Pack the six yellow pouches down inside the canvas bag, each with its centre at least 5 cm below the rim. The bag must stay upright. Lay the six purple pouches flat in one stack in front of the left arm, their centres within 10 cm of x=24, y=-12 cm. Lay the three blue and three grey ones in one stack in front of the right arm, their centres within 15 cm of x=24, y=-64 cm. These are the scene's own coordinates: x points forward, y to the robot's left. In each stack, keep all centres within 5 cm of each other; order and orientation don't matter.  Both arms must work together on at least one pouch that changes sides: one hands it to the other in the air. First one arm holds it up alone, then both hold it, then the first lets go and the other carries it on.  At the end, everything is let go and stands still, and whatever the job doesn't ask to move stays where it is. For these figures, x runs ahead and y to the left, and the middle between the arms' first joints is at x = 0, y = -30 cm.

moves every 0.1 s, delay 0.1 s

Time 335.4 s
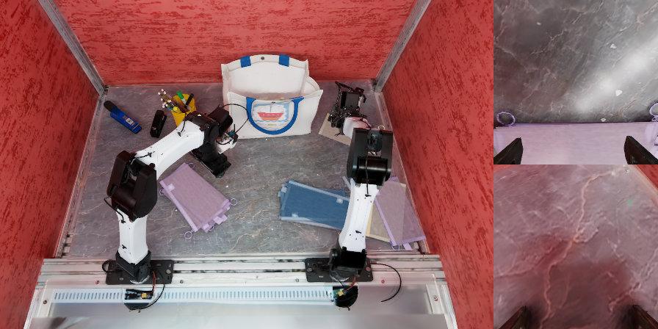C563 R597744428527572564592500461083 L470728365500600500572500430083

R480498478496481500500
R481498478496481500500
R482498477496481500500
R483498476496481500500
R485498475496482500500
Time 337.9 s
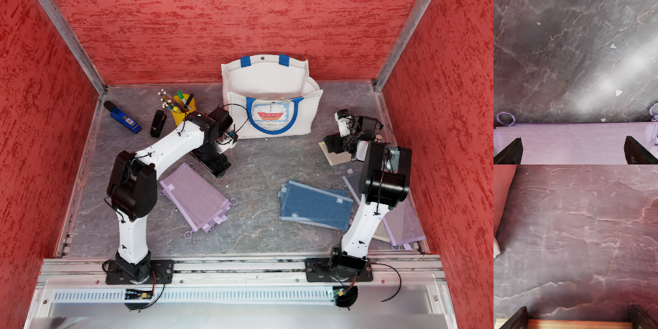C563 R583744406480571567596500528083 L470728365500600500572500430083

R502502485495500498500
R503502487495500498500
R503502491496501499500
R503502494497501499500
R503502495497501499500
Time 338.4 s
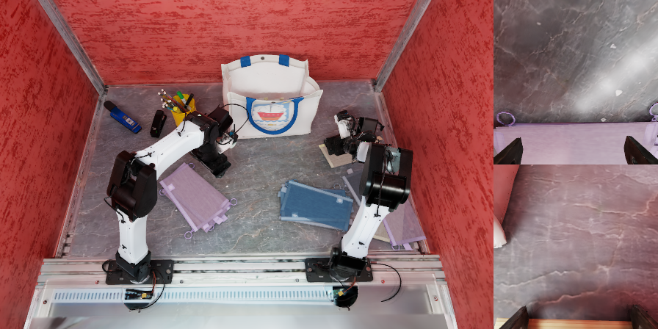C563 R583744403480573565596500529083 L470728365500600500572500430083

R502501497
R502501498
R502501499
R502501500
hold
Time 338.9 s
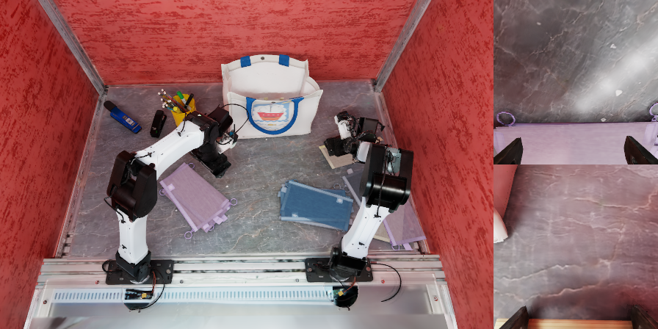C563 R583744402480574564596501529083 L470728365500600500572500430083

R502500501
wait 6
R498495506 L511493502502500498500
R494490511 L522485504503501496500
R493479511 L536484507505502494479
R492467511 L543487507505503494479
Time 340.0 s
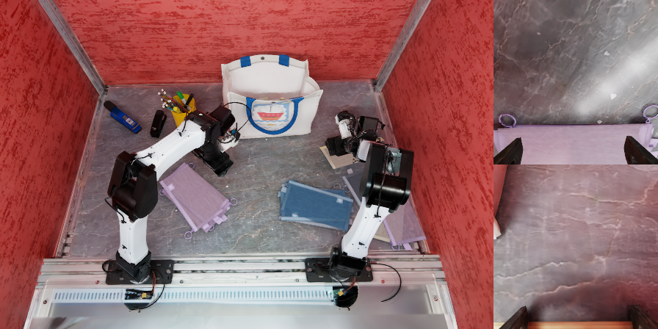C563 R584744401483578561596500527083 L476723367504600505571501429074

R490458513505498502500 L541497504502502495488
R493457514507501503500 L540504504501501496477
R496456518510504504500 L541506505502501495478
R498457521513506504500 L540505506502501495489
R503456523514510504500 L543507507503501494478
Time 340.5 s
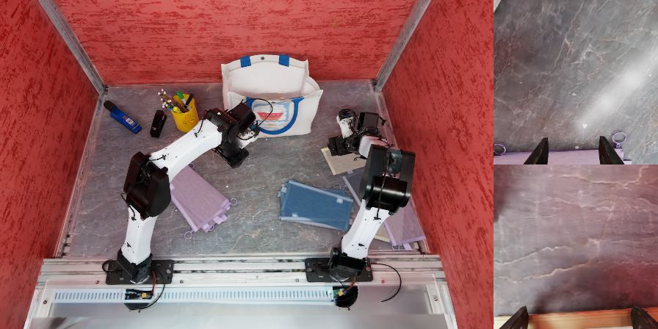C563 R586743398489584554598499522083 L492722369509599510568501426041

R508455524515514504500 L545509509504501492478
R510455523516515504500 L543511509505501492488
R511457523516517504500 L545514510505502492480
R511459522515517504500 L547515512506502492481
R510461521515517504500 L546515513506502492495
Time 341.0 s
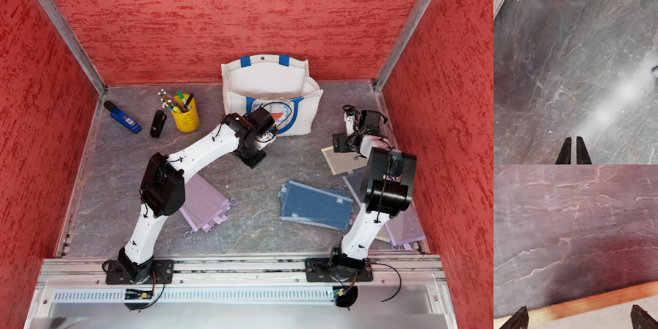C563 R591739398501583555600497503083 L508726371517598515565500424000

R511462521515517503493 L543521512506502492500
R513461521516518503493 L541525512506502492500
R512462521516517503500 L538526512506502492500
R515462521516520503500 L529517511505501493500
R518461521516523503500 L519507510504500494500
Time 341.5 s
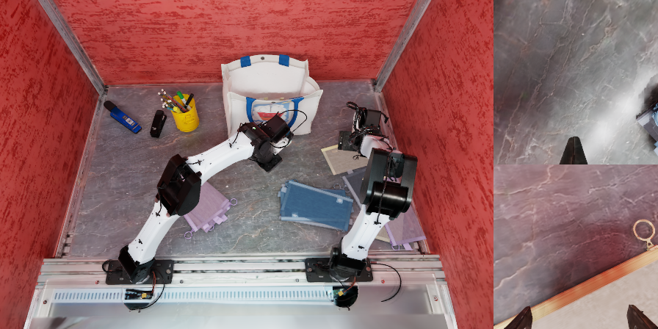C563 R598739397515584553598494481077 L520735372523596518563500422000

R522461521517525503493 L512499509504500495500
R524460523518526503493 L509497509503500496500
R526461524518527502493 L507498507502500497500
R527463524518528502500 L506499506502500497500
R527469523517528502495 L505501505
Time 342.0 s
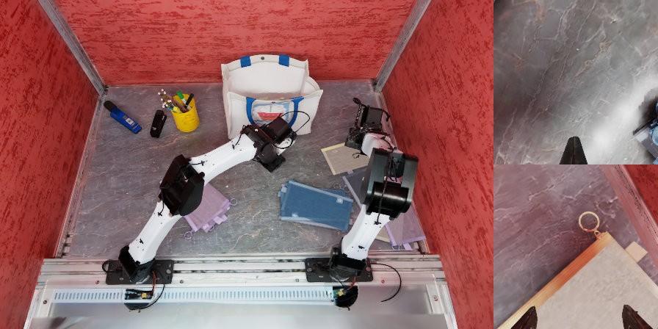C563 R607735395533582546587491452067 L523734374526594521563500422000

R527476521516528502500 L503504502
R527483518514529502495 L501505500
R527486517514529502500 L500505499
R526487517515529502500 L499504499
R526487517515529501500 L499503499
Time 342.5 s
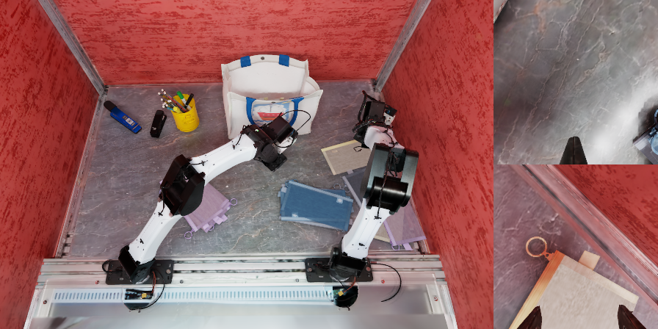C563 R617735394549581532566489426061 L524735375527594522563500422000

R518486519515521501500 L499502498
R516488519515520501500 L499502498
R514490518515518501500 L499501499
R515491520515518501500 L498501499
R512490520515514501500 L498501499
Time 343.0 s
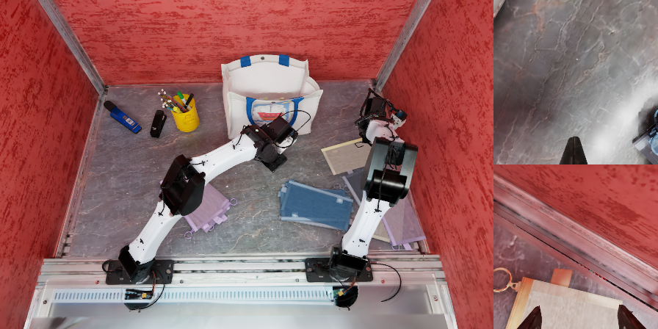C563 R624737393557580520547488412061 L524735375527594522563500422000

R509490521515512501500 L499501499
R508490521515511500500
R508491523515512500500
R508493523514512500500
R508494522514512500500
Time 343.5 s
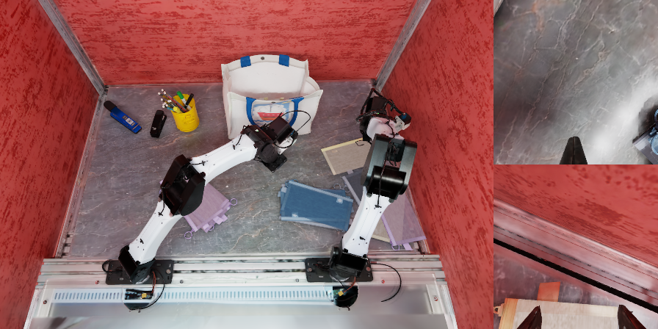C563 R627739392560579512535487407061 L524735374527594521563499422000

R507493521514510501500
R505491521514508501500
R504489522515506500500
R503488523515504500500
R502488523515503500500
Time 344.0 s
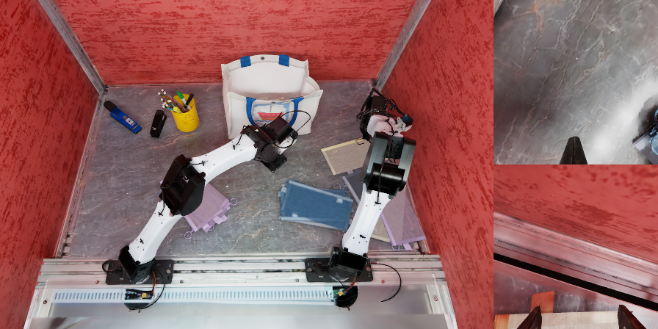C563 R628740392561579508529487405061 L524735374527594521563499422000

R502488524514502500500
R502489523513502500500
R501491521512501500500
R499496514508500501500
R498501507504499501500
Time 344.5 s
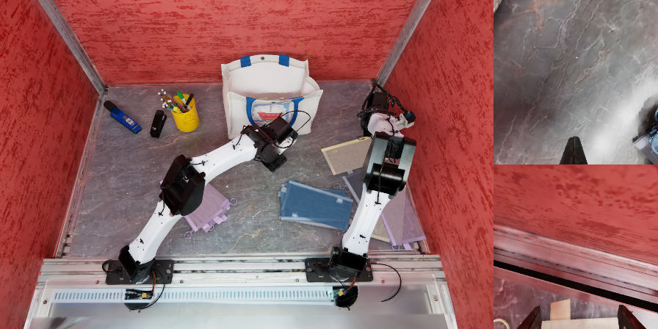C563 R629736397563577514525498403061 L524735374527594521563499422000

R498502503
R498502501
R498502499
R498502498
R499502497
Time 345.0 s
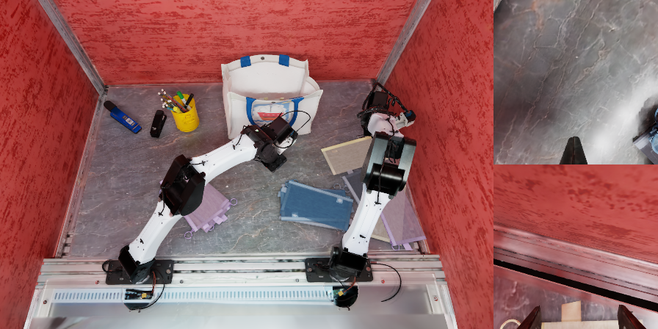C563 R629736398562577517526500403061 L524735374527594521563499422000

R499502497
R500502497
R499502497
R499502497
R499502498
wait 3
R500508499
R500513499499499500500
R500517499
R500517502
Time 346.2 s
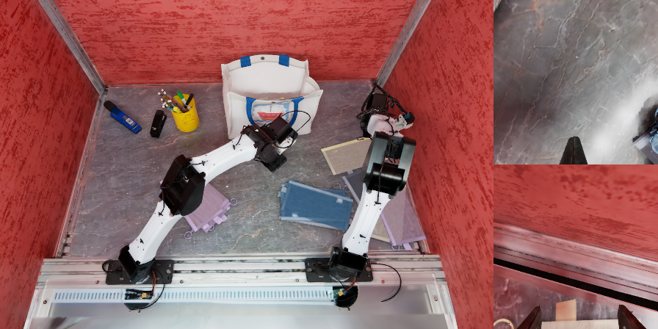C563 R628741396561578514526498403061 L524735374527594521563499422000

R501511504501498500500
R501507506
R501505506503499500500
R500505506
R499507505
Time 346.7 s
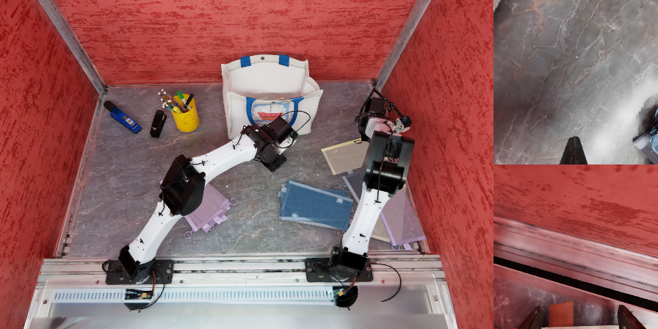C563 R628743396561578515527498404061 L524735374527594521563499422000

R497508506502498500500
R497507506
R498505505
R498505503
R498505503
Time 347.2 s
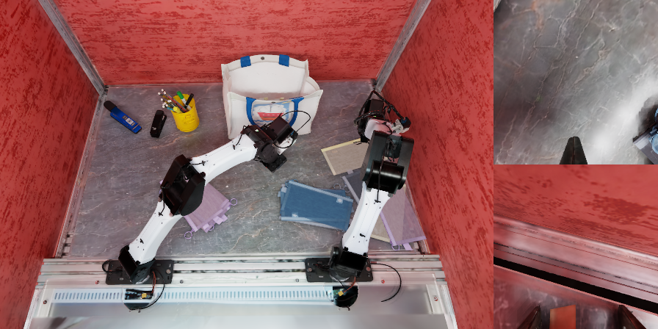C563 R629745397562577517527499404061 L524735374527594521563499422000

R498505502
R498505502
R498505502
R498505501
R498505501
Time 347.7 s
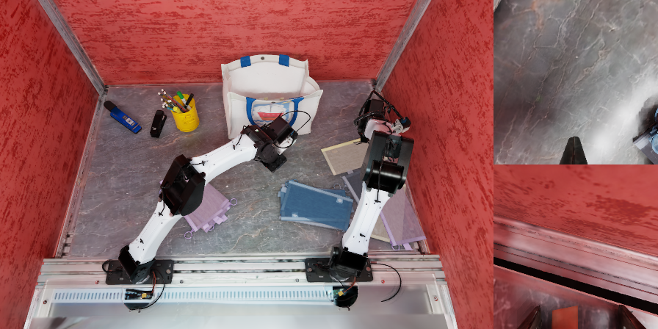C563 R629745397562577517527500404061 L524735374527594521563499422000

R498504500
R498504500
R498504500
R498504499
R498504499
R493503498
R489503497
R481503494498501502500
R475502492498501504500
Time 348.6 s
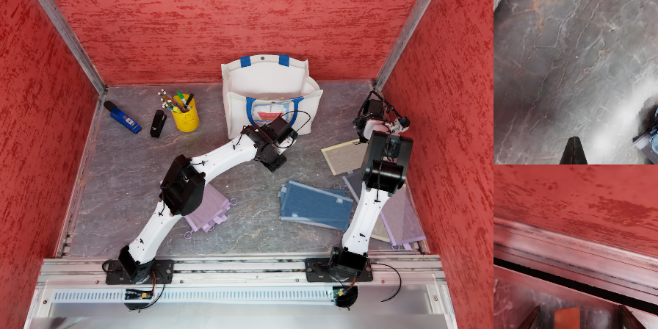C563 R628745398564575518527500404061 L524735374527594521563499422000

R467503489496501509500
R462503486495502514500
R458503483494503518500
R456502481494503521500
R454502480493503522500
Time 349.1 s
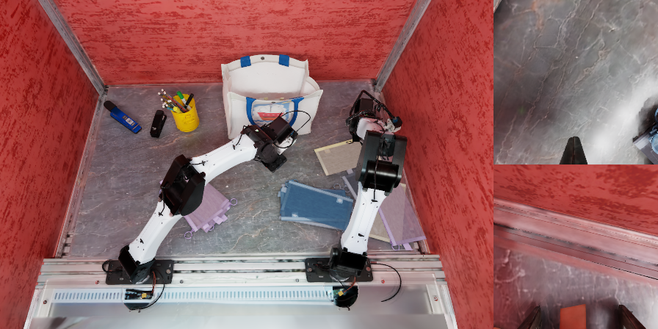C563 R618745397558580515526500403061 L524735374527594521563499422000

R452502479493503523500
R451502479493504523500
R451502478493504523500
R450502478494504524500
R450502478494504524500
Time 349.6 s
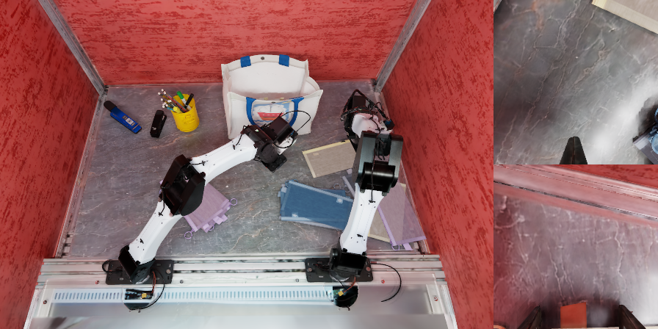C563 R607745395546588511524500403061 L524735374527594521563499422000

R450502478493505525500
R449502478493505525500
R449501478493505525500
R450501478494505524500
R457501480494505521500
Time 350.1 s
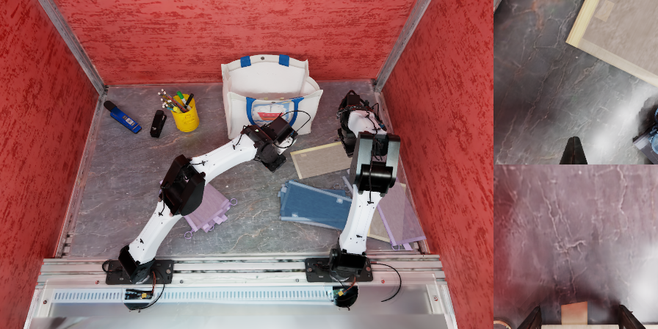C563 R595745392529595507522501402061 L524735374527594521563499422000

R461501481495505517500
R465501482495504515500
R467501482495504513500
R469501482495504512500
R472501482495504511500
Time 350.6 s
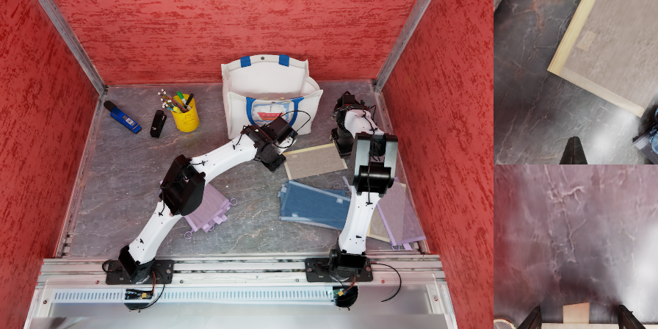C563 R588745390520598506519502402061 L524735374527594521563499422000

R476501483495503509500
R478501484495503508500
R478502484495503507500
R478502483496503506500
R480502484496503506500
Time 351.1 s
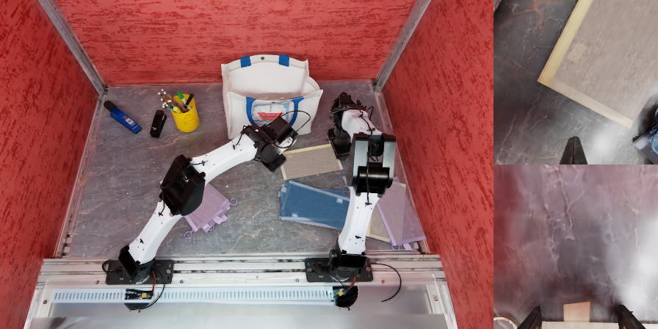C563 R584745390517598506518502402061 L524735374527594521563499422000

R483502485496503506500
R487502487496503506500
R489502487496503505500
R489502487496503505500
R489502487496503505500
R489502487496502505500
R489502487496502505500
R489502487496502505500
R489502487496502505500
R489502487496502505500
R489502487496502505500
R489502487496502505500
R501497493496503505500 L507503490500499500500
R514492500496503505500 L514506480500498500500
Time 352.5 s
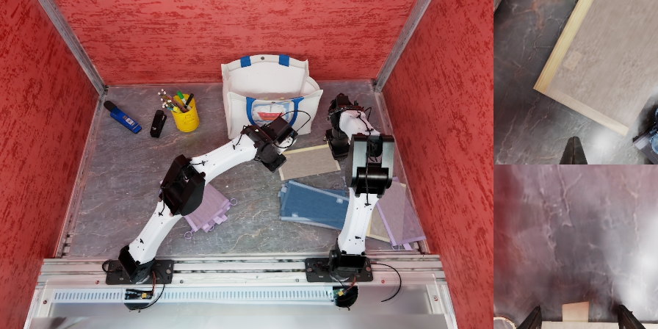C563 R582745389516599505518502402061 L524735374527594521563499423000

R515477500496503505500 L512506481
R514465500497502503500 L508506485
R511459498 L501505495
R507463497502497502500 L497503501500497500500
R506470496506493504500 L495502503501497500500
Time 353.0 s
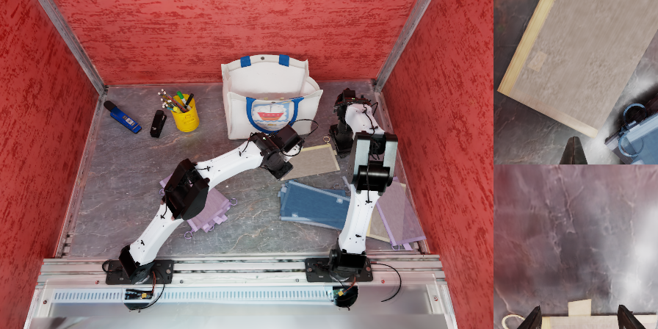C563 R584741390509600501517499401061 L529736368528594520562499422000

R506472496510489507500 L495502503
R507468499515485509500 L496501503
R507463507520483511494 L499495503
R506461512522481512494 L501493502
R505463513523480512494 L501494500
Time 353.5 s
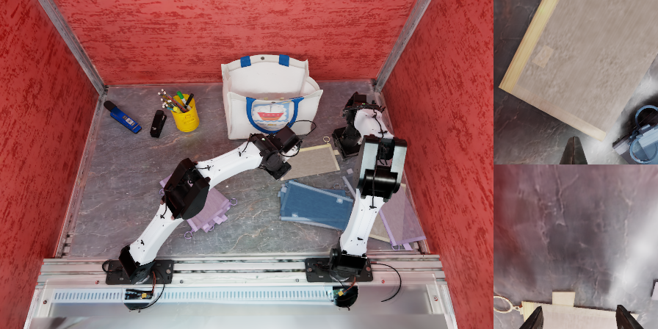C563 R584740386493599508530510405056 L527738369526594521564499423000

R504465512523479512500 L501494500
R503468510523479512495 L500494499
R504468510523479512500 L500494499
R503471510524479511495 L500494499
R503473509524479511500 L501494500
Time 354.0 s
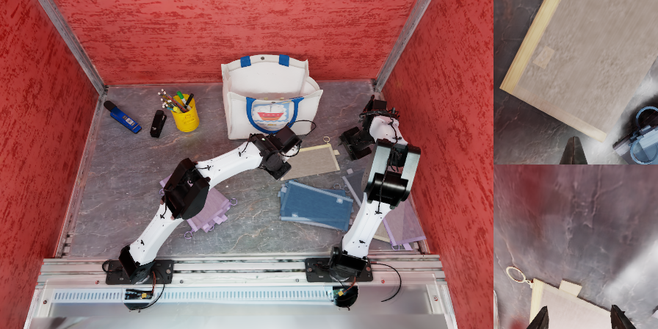C563 R585738387471593522545533417048 L527738369526594521564499423000

R501475508524479512500 L501495500
R501476509524479512500 L501497500
R501480508523479512495 L501499499
R500486506522479513495 L500499499
R499489505521479514495
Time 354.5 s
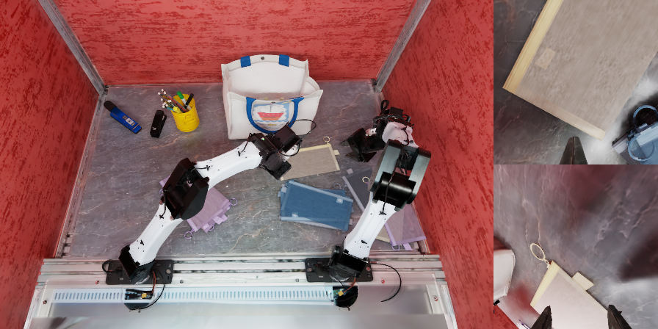C563 R585738387449580531553558438043 L527737369527594522564499423000

R500485506521479514500
R501481507522479513500
R500479506523479514500
R499480503522480514500
R498481500521480515500
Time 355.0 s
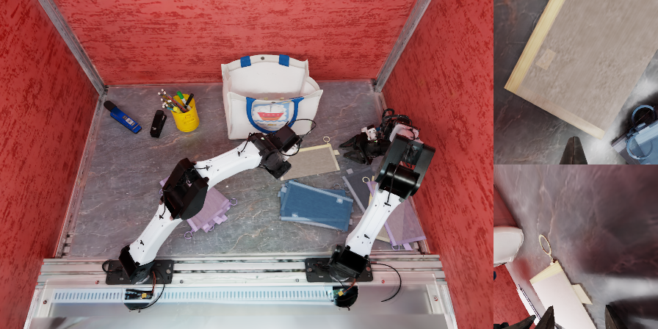C563 R586740389428563530553577465040 L527737369527594522564499423000

R498481499515486511500
R498481497510491507500
R499482496506496503500
R501482497504498501500
R502482500503500501500
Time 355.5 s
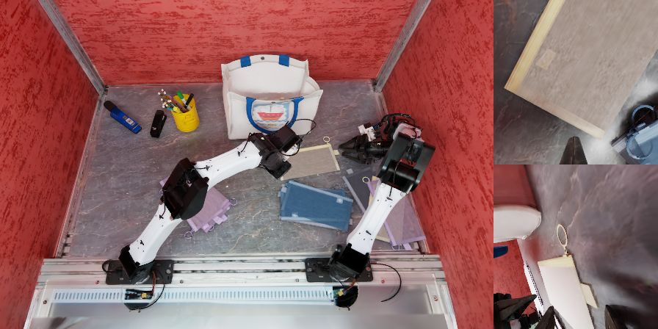C563 R585740388420553527549585480040 L527737369527594522564499423000

R503482501
R503483502
R504485502503501500500
R503488502
R502490502
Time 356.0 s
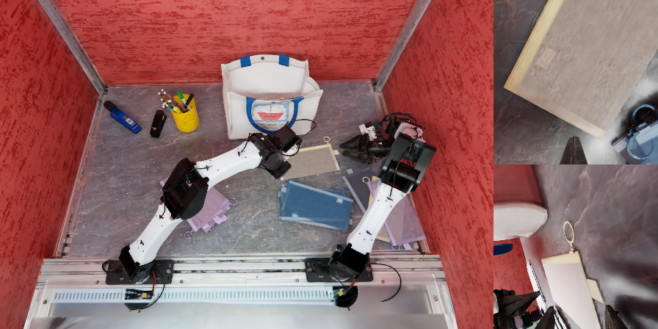C563 R585738388419551528547586480040 L527737369527594522564499423000

R501491502
R501492502
R500495502
hold
hold
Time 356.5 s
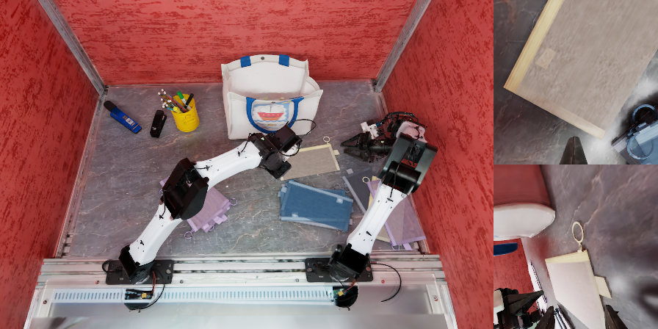C563 R585735388419551529548586482040 L527737369527594522564499423000

R500503500
R500503500
R500503500
R500502500
R500502500
R500502500
R500502500
R500502500
R497503501 L503508506
R495503503 L504515511499499500500
R493503503499499500500 L506518514
R491504502 L505522513
R487505503 L501528508498499503500
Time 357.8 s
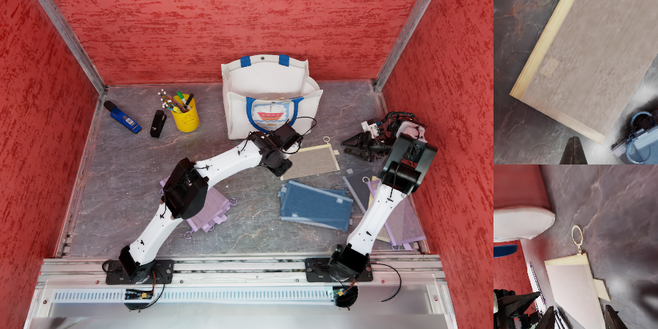C563 R585735389420552530549586483040 L529736371529593524565499424000

R485507503 L499527503498500503500
R486507502 L500523502
R490504501 L501520502
R494501501 L500520502
R496499500 L500520502
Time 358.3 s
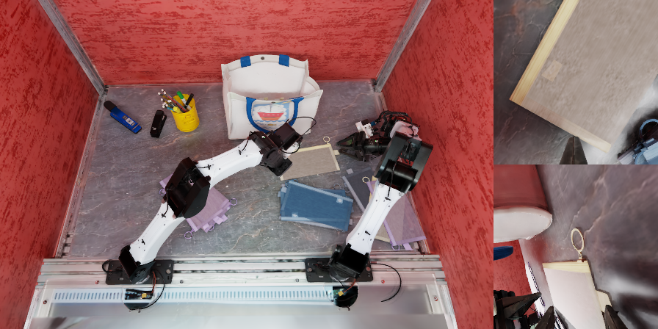C563 R582738391420552529549585483040 L529738372528593523565499424000

R496499499 L499523501
R496498499 L498525501
R495498499 L497525500
R496498499 L498520500
R497498500 L499514501
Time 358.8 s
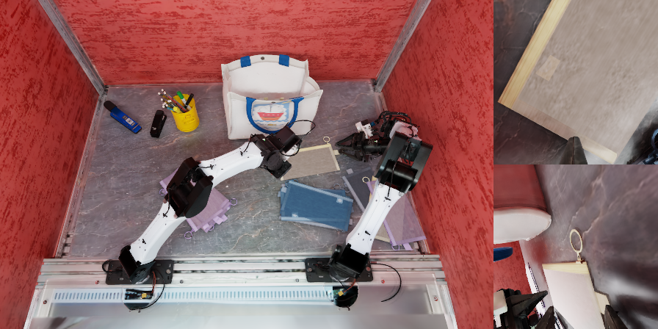C563 R581738390419552528549585482040 L528743371527594522565499424000

R499498500 L500511502
L500509502
L499509501
L499509501
L498509501
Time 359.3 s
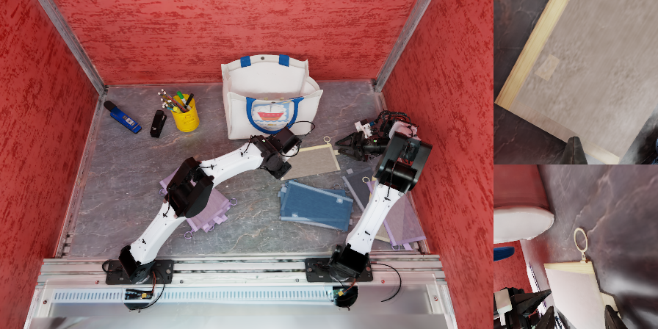C563 R581737390419552529548586482040 L529743372527593523565499424000

L498509500
L498508500
L498507499
L498507499
L498507499
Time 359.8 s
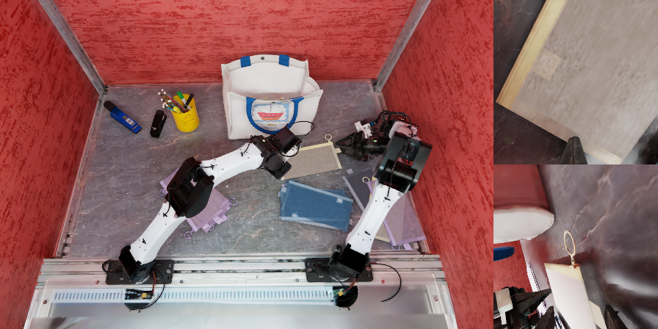C563 R581737390419552529548586482040 L529744372528593523565499424000

L498506499
L498506499
L498506499
L498506499
L498506499
L498506498
L498506498
R501507497500501500500 L498506498
R503513495501502500500 L498506498
R500512496 L498506498
R497507501 L498506498
R490503507 L498506498
R481502510 L498506498
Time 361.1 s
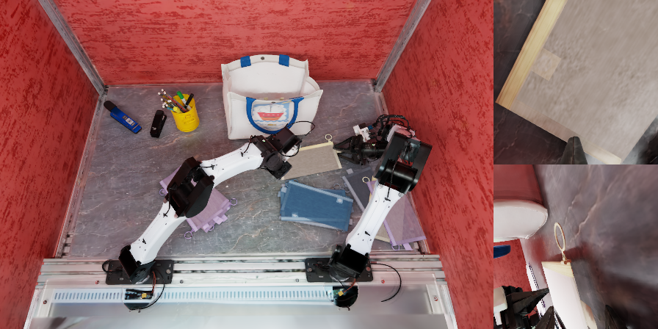C563 R580740389419551530547586482040 L529744372528593523565499424000

R475502513 L498506498
R472502515 L498506498
R482504513 L498506498
R493507509 L498506498
R503509505500502500477 L497506498
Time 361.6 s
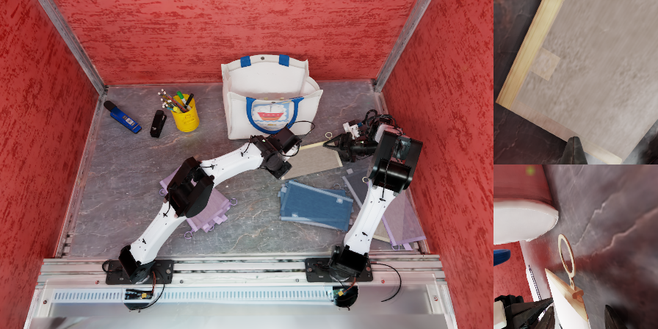C563 R571740392419551529548586483040 L529744372528593523565499424000

R507512503500502500477 L497505498
R508513501499501500470 L497506497
R509521497495501497479 L498507495
R509528494490502493488 L498504492497501503500
R512539492488500486495 L498498491497501503500
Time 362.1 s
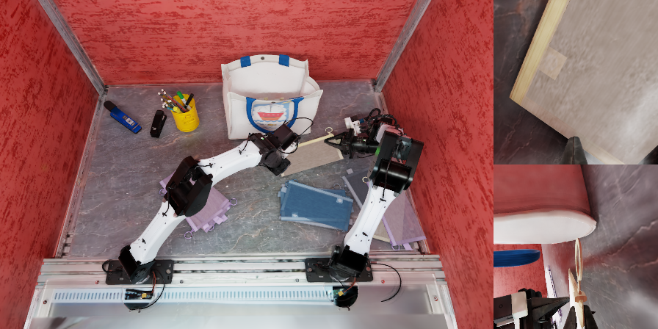C563 R570733395414537535536593491005 L528742375528593525566500425000

R511527492489500488500 L497483490497501502500
R510514493490500489500 L495470490497501502500
R504496494491499493496 L493458489
R499479496494499496496 L495445492
R499474498498498496497 L500445497502501497500
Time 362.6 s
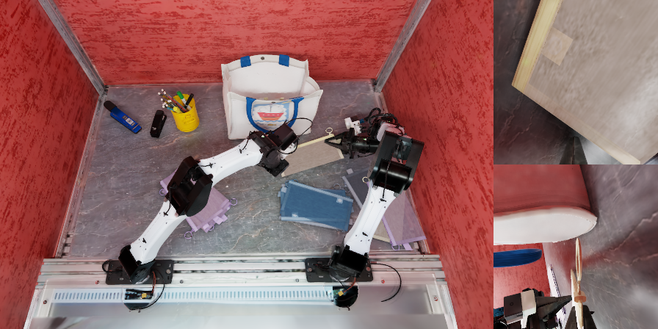C563 R569730393414539533536592485004 L525741372522596519566500425000

R499476499499499497497 L503450499504501495500
R500481500500499499497 L505457500504501494500
R500486500 L505461500504501494500
R500489501 L506461501505500494500
R500489501 L507460502505500493500
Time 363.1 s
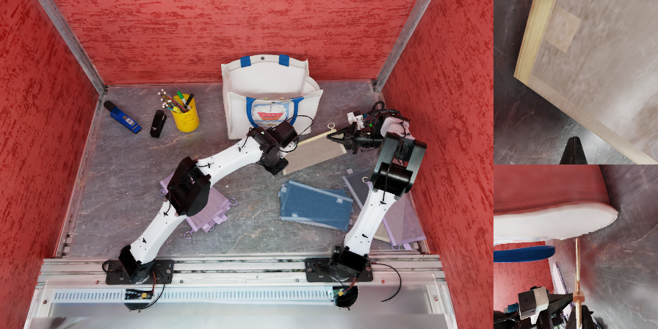C563 R569723393414540532536592485003 L524739371520596518566500425000

R500488502502499500497 L507460503505500493500
R500486502 L507461503505500493500
R500485503 L507466503505500494500
R500488503 L505477502503500496500
R500490503 L502493500
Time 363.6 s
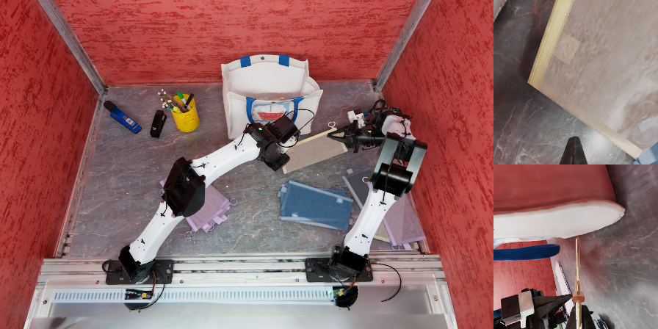C563 R569720393414539532536592484003 L526727373527594523566500425000

R500493503 L499507498
R500494503 L497512497
R500494503 L498511498
R500495503 L498511498
R500496501 L498510498
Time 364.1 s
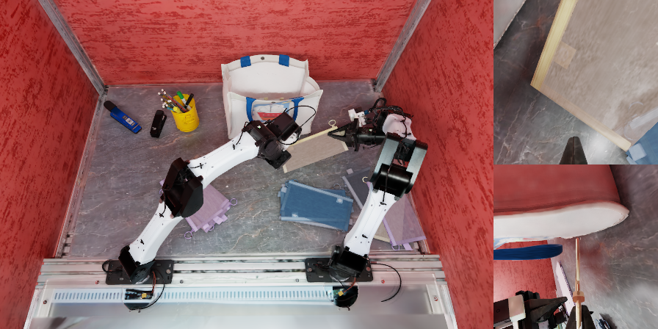C563 R569719394414539532537592486003 L526726372527593523566499424000

R500498501 L498510499
L499508499
L500507500
L500506500
L500506500
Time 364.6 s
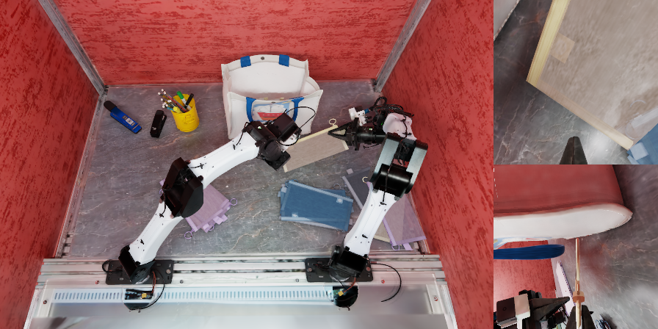C563 R569718394414539532537592487003 L526727372526594522566500424000

L500506501
L500505500
L500503501
L501500501
hold
L501498501
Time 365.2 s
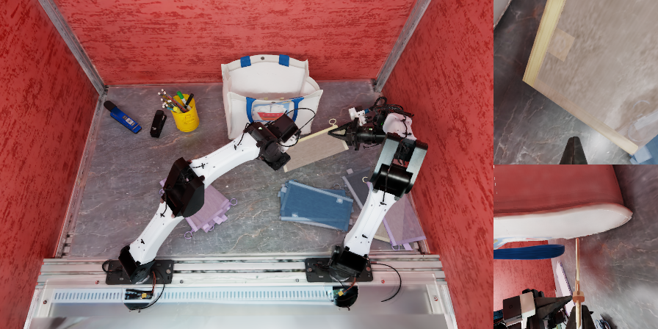C563 R569718394414539532537592487003 L526729372525594522566500424000

L501498501
L501498501
L501498501
L501498501
L501498501
L501498501
L501498501
R496489497504499499497 L494487497
R492478495509498497498 L487477494
R487461491516497495497 L473465487
R483450489522496493498 L461451480
R483451490523495493498 L458443478502501497500
R485457492522495494498 L459444482504500496500
R488470494517496495498 L463457486504500496500
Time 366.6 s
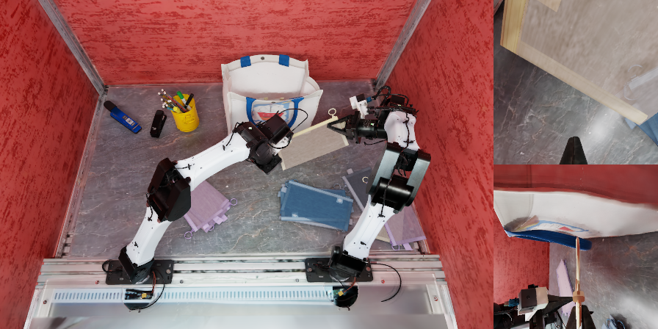C563 R564698390415538537544589511003 L514718365524595520566499425000

R488475493515497495497 L463471485502501498500
R487473493516497495498 L462479484
R488472494516497495498 L463480485
R488467495518497494498 L462485484503501497500
R487467495518497494497 L462490484504501496500
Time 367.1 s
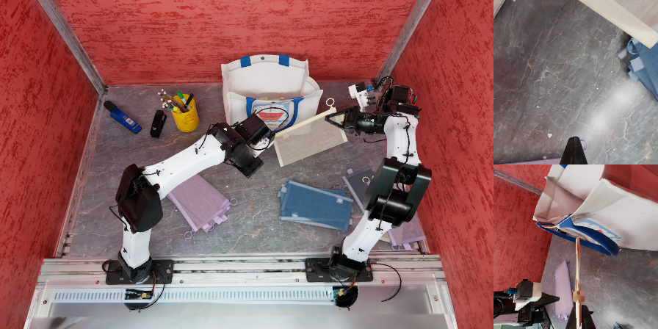C563 R558685387416535541549582530003 L499713358523595519566499425000

R488472496516497495498 L466495485504501497500
R488470497517497494497 L480493493504501496500
R487469498517497494498 L494490500504501496500
R489472499516497495498 L499490503504501496500
R488466500518497494498 L499491502504501497500
